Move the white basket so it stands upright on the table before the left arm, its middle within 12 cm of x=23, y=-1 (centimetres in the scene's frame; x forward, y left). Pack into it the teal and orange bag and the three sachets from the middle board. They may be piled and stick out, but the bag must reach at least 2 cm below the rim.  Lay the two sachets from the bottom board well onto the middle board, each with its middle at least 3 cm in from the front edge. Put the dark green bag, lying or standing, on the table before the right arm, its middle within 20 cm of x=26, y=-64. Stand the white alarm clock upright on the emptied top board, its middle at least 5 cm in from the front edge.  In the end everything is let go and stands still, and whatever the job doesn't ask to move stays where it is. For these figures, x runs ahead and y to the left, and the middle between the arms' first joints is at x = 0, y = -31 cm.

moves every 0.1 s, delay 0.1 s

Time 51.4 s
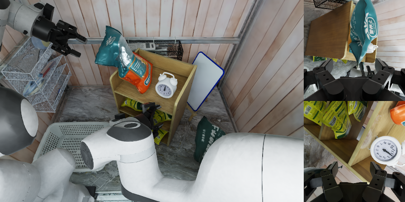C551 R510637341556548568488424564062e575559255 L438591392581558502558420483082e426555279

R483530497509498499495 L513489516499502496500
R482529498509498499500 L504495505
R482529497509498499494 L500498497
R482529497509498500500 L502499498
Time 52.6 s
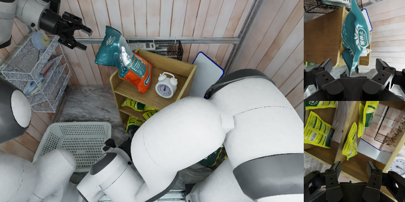C551 R497662338553527580483410541049e543557283 L442588397584555499554418483085e421554284

R494509500
R494505500502499500500
R495505499503499500500
R496507498503499500500
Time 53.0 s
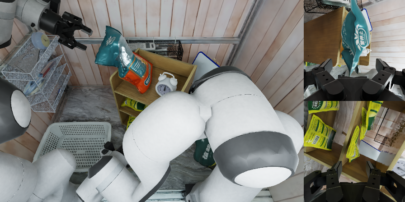C551 R495666337553524581483409539047e538559289 L442588397584555499554417483085e421554284

R495507500
R496503501
R498499500
hold
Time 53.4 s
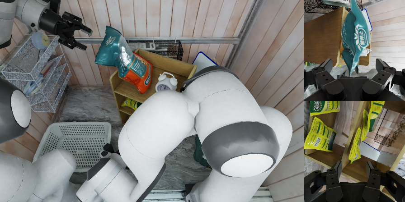C551 R494668337553523582483409537047e535561292 L442588397584555499554417483085e421554284

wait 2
R505505509
R511510518
R515514525
R514513524
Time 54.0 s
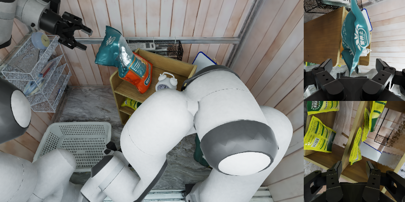C551 R497670342553523582482409537047e535561293 L442588397584555499554417483085e421554284

R511509519
R510506516
R508503514
R506501512
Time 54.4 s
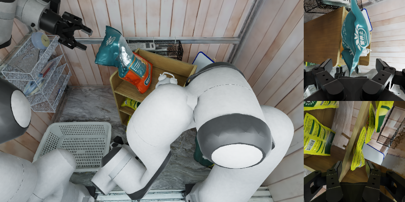C551 R502673349553523582482409537047e536561295 L442588397584555499554417483085e421554284

R505501511
R505501511
R506501511
R506501511
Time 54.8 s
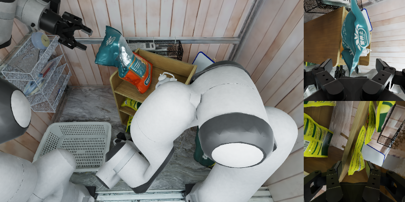C551 R504674354553523582483409537047e537560295 L442588397584555499554417483085e421554284

R503500506500499500467
R501499503500499500467
R499498500500499497460
R500496501500499495466
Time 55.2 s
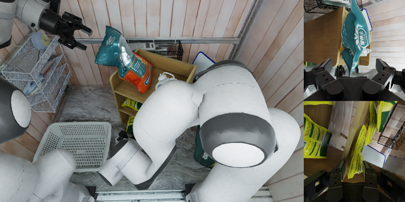C551 R506674355552523582482409537029e538560296 L442588397584555499554417483085e421554284

R500495502501499491475
R500500500499499490482
R499497500500498488482
R498494501499498488482
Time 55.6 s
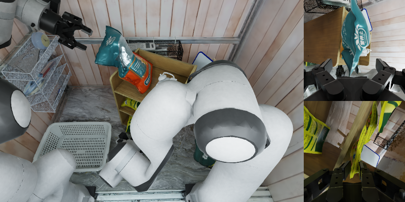C551 R506673356553516583469412537018e536561298 L442588397584555499554417483085e421554284

R495493495501499493490
R493497489502500498490
R492498487
R496498492
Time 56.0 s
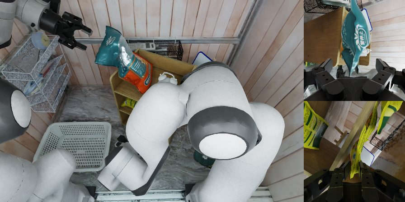C551 R504671353553511584462415536018e533563299 L442588397584555499554417483085e421554284

R497498496501500499490
R497498495
R495499493
R495498492501500499490
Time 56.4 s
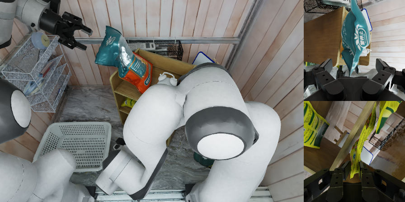C551 R503671351553510584461415535018e532564299 L442588397584555499554417483085e421554284

R496498493
R497499494
R498499497
R499498499
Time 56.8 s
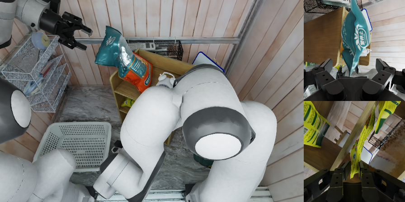C551 R502671348553510584460415535017e530564299 L442588397584555499554417483085e421554284

hold
hold
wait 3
R491499488
R482498477
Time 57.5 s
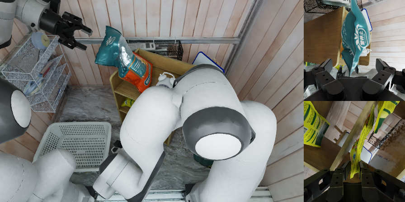C551 R501671348553509584460415535017e530564299 L442588397584555499554417483085e421554284

R479488468
R485479469
R495463473
R499452474500498500490
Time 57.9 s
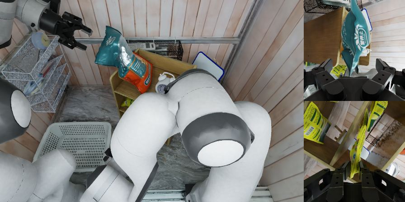C551 R494665336553509584460415535017e529564295 L442588397584555499554417483085e421554284

R492460482497491499490
R483477489494484498490
R479498500493481498484
R479504506494481498487
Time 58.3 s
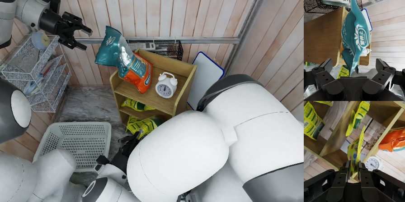C551 R489651328540513591453418532013e544557278 L442588397584555499554417483085e421554284

R478509507493481498487
R477509507493482498487
R477509507493481498490
R478510507493481498490
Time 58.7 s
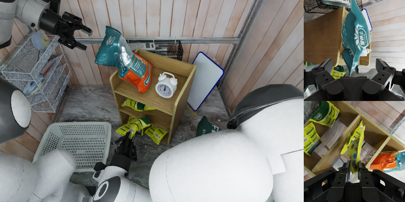C551 R479655330515522596443422527013e554555269 L442588397584555499554417483085e421554284

R479510506493481498490
R479508506493481498490
R478509506493481498490
R479509506493481498490
